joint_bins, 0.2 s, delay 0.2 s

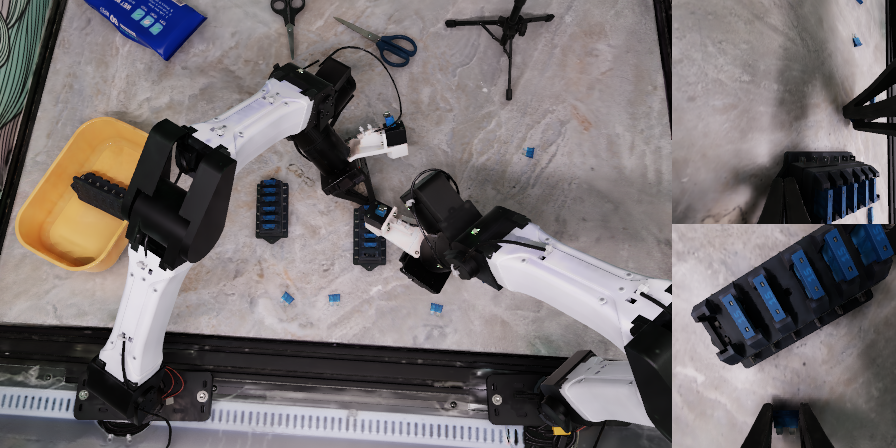R joints 40 87 42 -28 -7 -18, 209 -99 18, 15 28 -95, 86 -51 -2, 17. L joints -32 139 105 -63 46 44, 306 -31 19, -44 -57 -69, -81 -9 58, 0. Camera -2 -5 845, 31 3 -95, 1 -100 -3

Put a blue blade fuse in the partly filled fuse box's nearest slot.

138 123 131 119 141 165 29 128 128 128 128 128 128 1
